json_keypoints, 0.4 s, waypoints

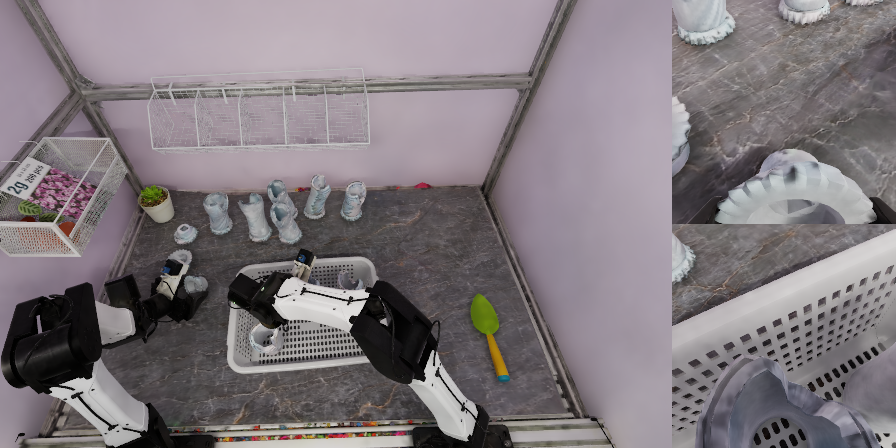R 328 15 93, 66 -31 -69, -43 -90 -1, 56. L 376 323 34, 73 -46 -51, -54 -84 -1, 69. Camera -116 -50 876, 64 -1 -77, -3 -100 -1
{"right": {"points": [248.8, 51.9, 174.9, 344.3, 49.8, 92.8, 311.7, -19.3, 92.2]}, "left": {"points": [289.0, 377.6, 95.2, 352.5, 285.1, 33.7, 400.3, 360.3, 34.5]}}

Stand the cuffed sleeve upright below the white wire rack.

{"right": {"points": [248.0, 46.7, 257.1, 329.5, 36.8, 167.8, 315.5, 4.4, 165.6]}, "left": {"points": [302.4, 358.2, 151.6, 377.5, 278.9, 96.5, 403.7, 318.5, 95.7]}}
